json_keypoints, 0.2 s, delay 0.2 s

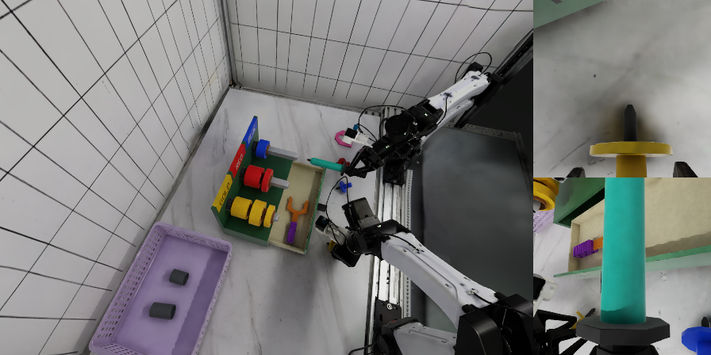R 180 -126 127, 60 57 -56, -1 -69 -72, 25. L 161 98 32, 19 -7 -98, -36 -93 0, 49. Camera 317 346 798, 15 -48 -86, -96 -28 -1
{"right": {"points": [108.1, -195.1, 193.6, 180.1, -110.7, 142.7, 179.5, -141.6, 110.3]}, "left": {"points": [138.8, 107.0, 149.6, 149.0, 65.8, 32.2, 173.6, 130.3, 32.0]}}

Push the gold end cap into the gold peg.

{"right": {"points": [108.0, -195.2, 193.5, 179.9, -119.2, 133.8, 179.7, -133.0, 119.3]}, "left": {"points": [139.3, 105.7, 149.3, 150.0, 63.7, 32.1, 175.4, 129.0, 31.9]}}
